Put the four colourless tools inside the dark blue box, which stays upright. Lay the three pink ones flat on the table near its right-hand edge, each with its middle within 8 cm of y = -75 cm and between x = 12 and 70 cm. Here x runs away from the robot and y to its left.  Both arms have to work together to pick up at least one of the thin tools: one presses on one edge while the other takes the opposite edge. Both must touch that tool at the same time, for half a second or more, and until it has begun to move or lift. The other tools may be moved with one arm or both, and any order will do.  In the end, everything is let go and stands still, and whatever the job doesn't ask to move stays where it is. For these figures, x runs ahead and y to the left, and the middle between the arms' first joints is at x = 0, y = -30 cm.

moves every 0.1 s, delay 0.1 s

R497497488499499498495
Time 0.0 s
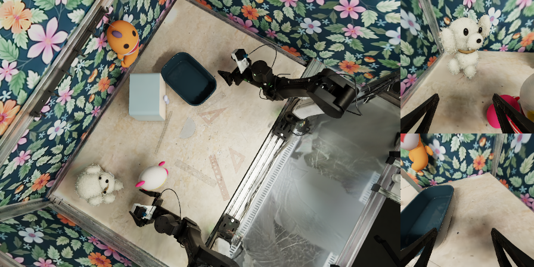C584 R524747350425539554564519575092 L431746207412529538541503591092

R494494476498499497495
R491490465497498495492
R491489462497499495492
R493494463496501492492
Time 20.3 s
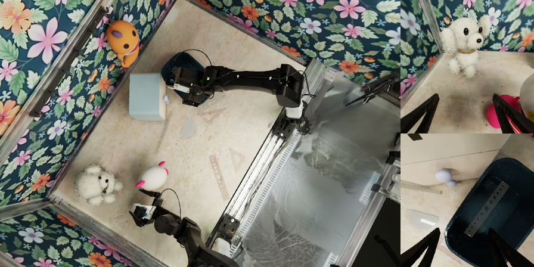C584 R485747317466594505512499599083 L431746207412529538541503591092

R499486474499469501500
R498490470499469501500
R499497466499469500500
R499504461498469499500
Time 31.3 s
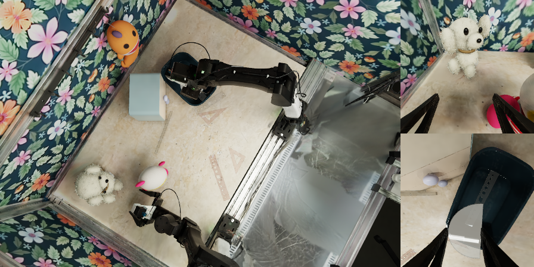C584 R486742324477597511545501589055 L431746207412529538541503591092

R495511537503531502500
R497518532503525501500
R496524529504520502500
R497534522504513501500
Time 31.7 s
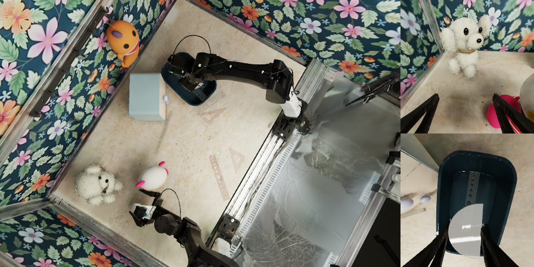C584 R486746332481597516565501576055 L431746207412529538541503591092

R497539516504508502500
R496535512504505501500
R495532510504503502500
R492525511504502503500
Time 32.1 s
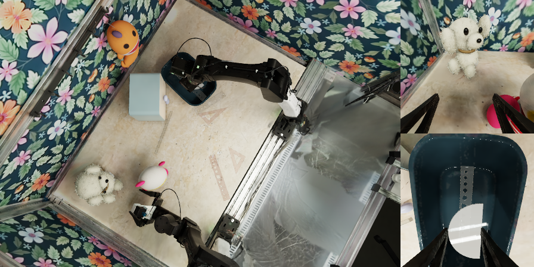C584 R486755333483597517569500572055 L431746207412529538541503591092

R494524510504502503500
R495523510504502502500
R496521510504502502500
R497518510504502501500
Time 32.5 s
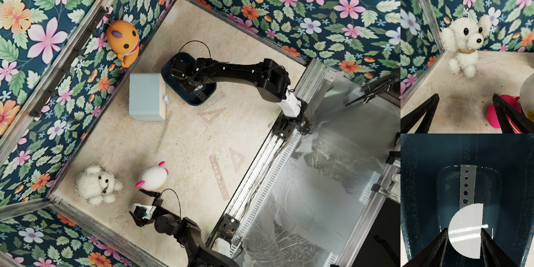C584 R486760333481597517569501572055 L431746207412529538541503591092

R497517509504502501500
R498517509504502501500
R499518509503502500500
R500518509503502500500
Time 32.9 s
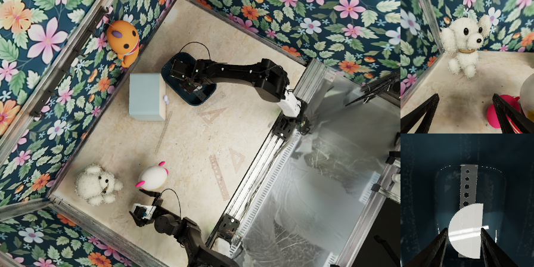C584 R485763334481597517569501572055 L431746207412529538541503591092

R500515509503502500500
R500512508503502500500
R500509508503502500500
R500509508503502500500
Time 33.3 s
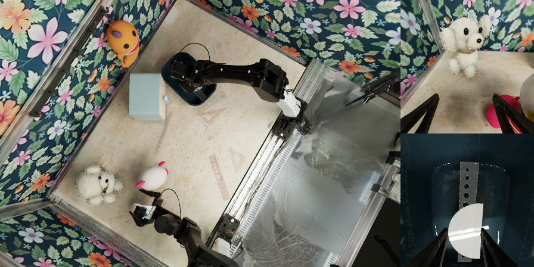C584 R485764334481597517569501572055 L431746207412529538541503591092

R500509508503502500500
R500509508503502500500
R501508507503502500500
R501506505
R500502503
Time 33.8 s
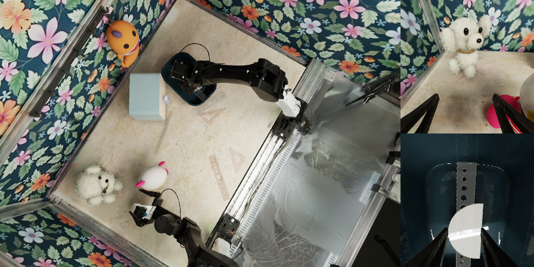C584 R485767335481596520570499571055 L431746207412529538541503591092

R499499502
hold
hold
R501500499500500500514
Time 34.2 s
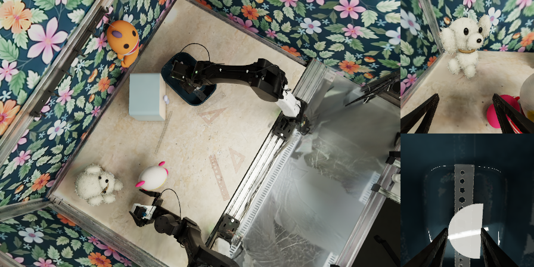C584 R485767336481596521571499571055 L431746207412529538541503591092

R501500499500500500514
R501499499500500500510
R500498500
R499498500
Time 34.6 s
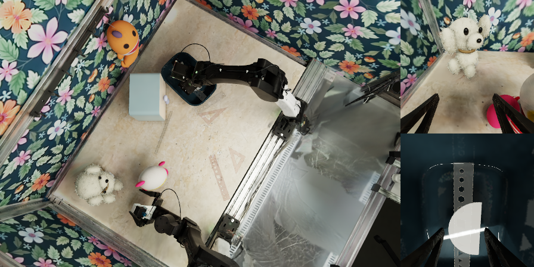C584 R485767336481596521571499571069 L431746207412529538541503591092

R499498500
R499498500
R499498500
R499498500
R499498500
R499498500
R499498500
R499498500
R499498500
R499498500
R499498500
R499498500
R499498500
R499498500
R499485500
R500473500
R500459500
R502451499
R503446495
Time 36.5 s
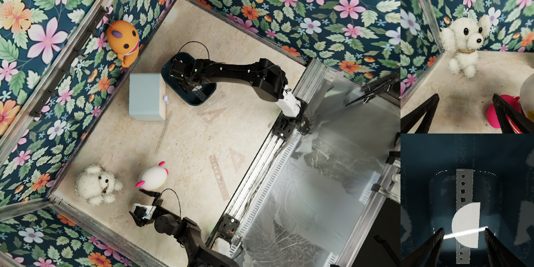C584 R484760336481596521571499571069 L431746207412529538541503591092

R504446492
R505459484501493498495
R507471479502485496495
R506483468504478494492
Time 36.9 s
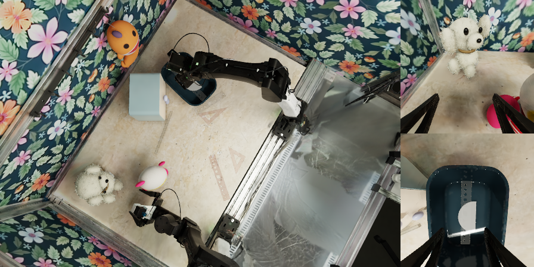C584 R483746335479595521569499572064 L431746207412529538541503591092

R501488463505473494492
R498490462506471496492
R498491463506470496492
R498491465506470497492
